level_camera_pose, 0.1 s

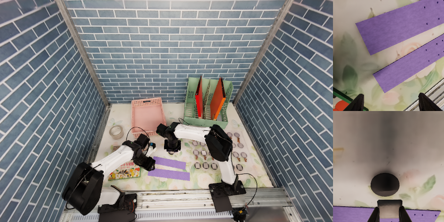R 47 845 396, 3 100 -2, 100 -3 -7, 24. L -97 828 292, 34 94 -5, 82 -32 -47, 65. Camera 891, 1 75 66, 100 -1 0
R512711349503600498600497493024 L476707323534594495582468453065

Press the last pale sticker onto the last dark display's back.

R511710351501600499600499495019 L476709320531595493573471438066
